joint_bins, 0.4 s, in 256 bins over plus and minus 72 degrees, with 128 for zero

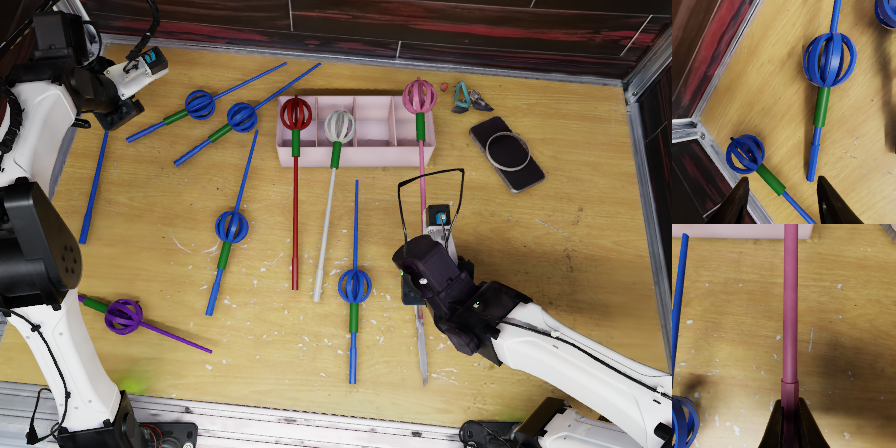R joints 42 75 37 -20 25 34, 270 -153 76, 63 1 -78, 2 -100 0, 11. L joints 8 127 111 -41 10 64, 560 354 117, 56 -10 -82, -73 -53 -43, 49. Camera 1 6 846, 40 -2 -92, 0 -100 2

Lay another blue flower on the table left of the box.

128 128 128 128 129 128 25 129 131 127 129 129 130 136
